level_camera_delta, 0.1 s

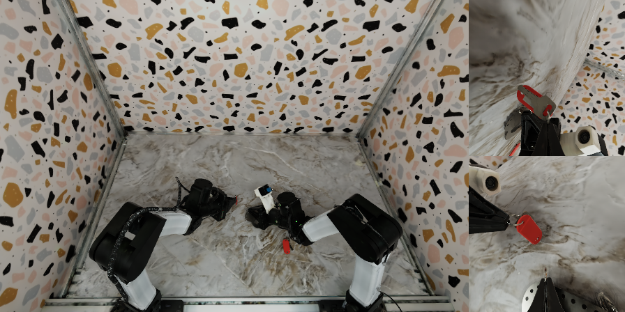R 85 852 445, -73 49 47, 66 34 67, 2. L 15 807 462, 69 51 51, 20 -81 55, 2. Camera 875, 2 77 64, 100 -2 0

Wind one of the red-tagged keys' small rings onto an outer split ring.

R500500500500500500498 L501513493498498500498
